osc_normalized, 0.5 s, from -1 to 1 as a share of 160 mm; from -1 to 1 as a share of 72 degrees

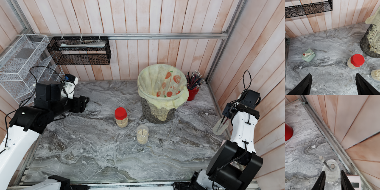R 312 -530 197, 51 -35 -79, -57 -82 0, 28. L 326 218 334, 78 -21 -59, -26 -97 -1, 75. Camera -121 -57 885, 64 -1 -77, -3 -100 -1

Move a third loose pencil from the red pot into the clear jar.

[0.064, 0.090, 0.220, 0.026, -0.035, 0.084, 0.38, 0.000, 0.000, 0.000, 0.000, 0.000, 0.000, -0.60]
